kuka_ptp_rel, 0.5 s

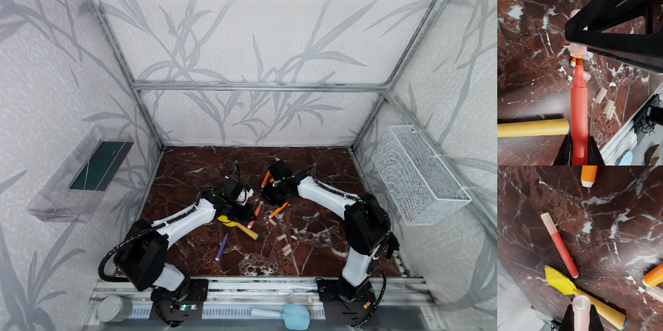R joints 36 106 79 -38 -18 66, 327 -9 98, 14 49 -86, -41 -76 -50, 14. L joints -35 85 55 -30 26 -28, 240 38 110, 9 -61 -79, -28 -77 57, 14. Camera -112 59 884, 63 0 -78, 0 -100 1

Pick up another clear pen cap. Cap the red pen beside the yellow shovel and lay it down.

R: PTP_REL {A1 3.65, A2 -2.08, A3 -2.12, A4 -1.49, A5 -2.95, A6 2.12}
R: GRIP(0.0)
L: PTP_REL {A1 0.28, A2 -0.37, A3 0.65, A4 3.48, A5 -2.22, A6 -0.17}
L: GRIP(0.0)
